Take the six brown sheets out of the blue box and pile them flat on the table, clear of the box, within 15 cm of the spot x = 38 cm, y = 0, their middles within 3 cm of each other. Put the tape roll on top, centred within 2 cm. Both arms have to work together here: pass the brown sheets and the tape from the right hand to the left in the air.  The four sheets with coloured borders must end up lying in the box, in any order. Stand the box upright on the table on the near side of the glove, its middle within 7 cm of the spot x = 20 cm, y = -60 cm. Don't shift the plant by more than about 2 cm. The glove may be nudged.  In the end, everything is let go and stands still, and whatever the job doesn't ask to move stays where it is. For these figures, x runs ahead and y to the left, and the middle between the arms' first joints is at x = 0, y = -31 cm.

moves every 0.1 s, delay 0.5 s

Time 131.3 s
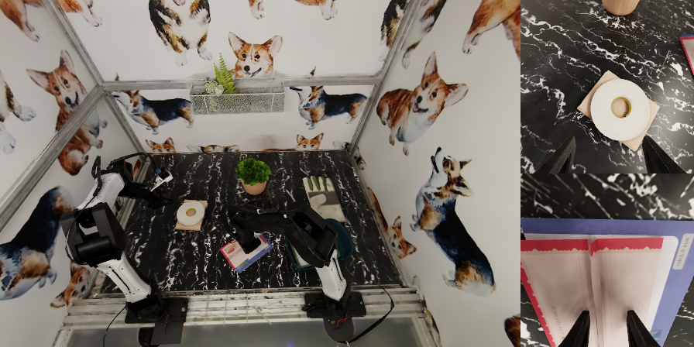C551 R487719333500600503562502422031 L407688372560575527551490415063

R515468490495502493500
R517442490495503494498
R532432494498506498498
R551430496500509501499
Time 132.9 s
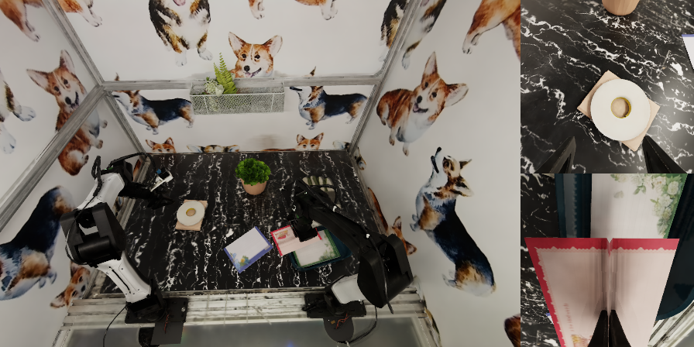C551 R536694333504600503536501407002 L407688372560575527551490415063

R496531508504499503498
R496524507503500503499
R495513507503500502498
R495505506503500502498
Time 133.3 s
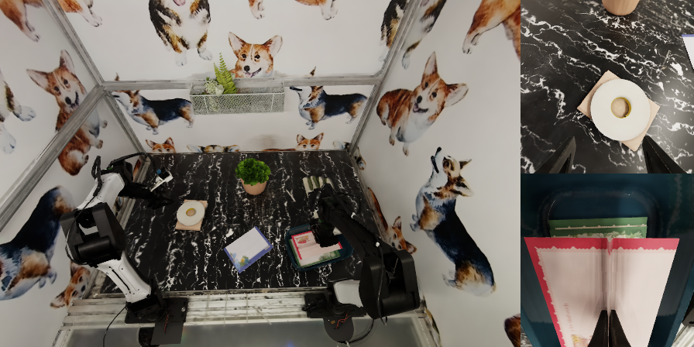C551 R556702330505600499525497403002 L407688372560575527551490415063

R496501505502500502498
R497500503
R498500502
R497499501
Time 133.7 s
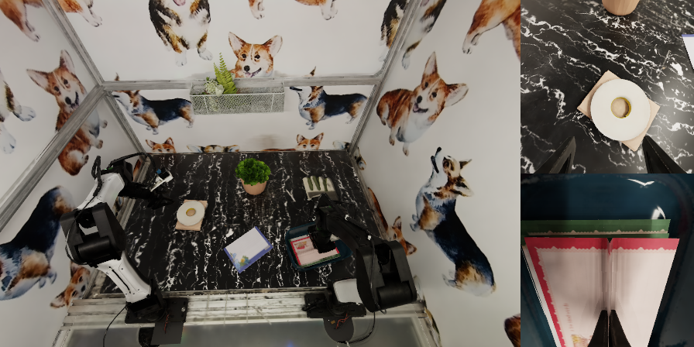C551 R556714329505600499527498404002 L407688372560575527551490415063

R498499501
R498499500
hold
hold
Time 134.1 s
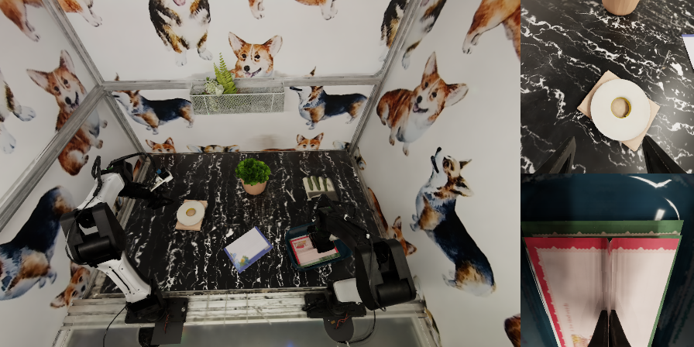C551 R556715331505600501527500404002 L407688372560575527551490415063

hold
hold
hold
R500499499500500500540
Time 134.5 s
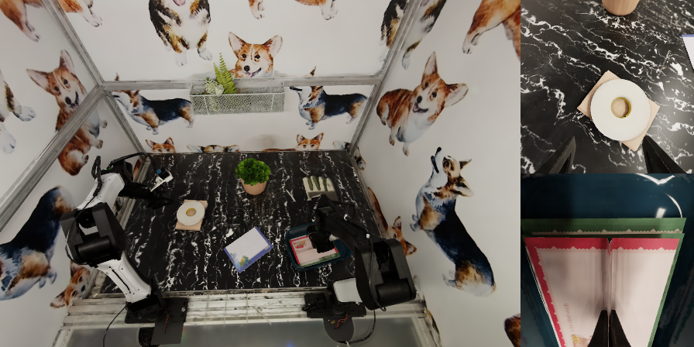C551 R555715331504600501527500404002 L407688372560575527551490415063

R500499498499500500540
R501487495498501500540
R502474493497501500534
R493451496499501500526
